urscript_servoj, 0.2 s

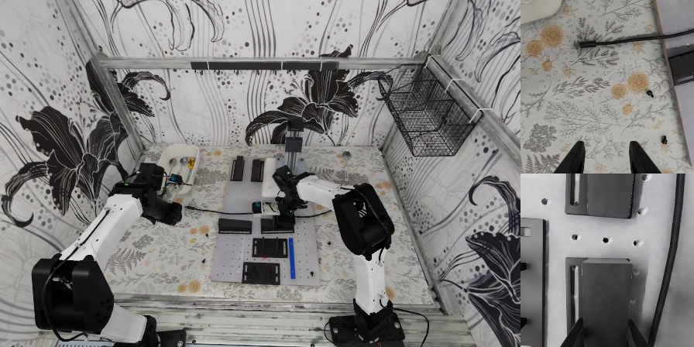R joints 25 116 80 -45 -18 -61, 346 -89 35, 1 34 -94, 100 -5 -1, 29. L joints -8 88 70 -54 6 14, 334 249 146, 32 -12 -94, -37 -93 -1, 38. Camera -128 -11 869, 65 -3 -76, -7 -100 -2
servoj([0.4303, 2.0265, 1.3958, -0.7891, -0.3081, -1.0600]) # right
rq_move(173) # right
servoj([-0.1317, 1.5327, 1.2304, -0.9396, 0.0988, 0.2458]) # left
rq_move(148) # left

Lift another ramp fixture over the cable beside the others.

servoj([0.4283, 1.9872, 1.4779, -0.9027, -0.3091, -1.0597]) # right
rq_move(188) # right
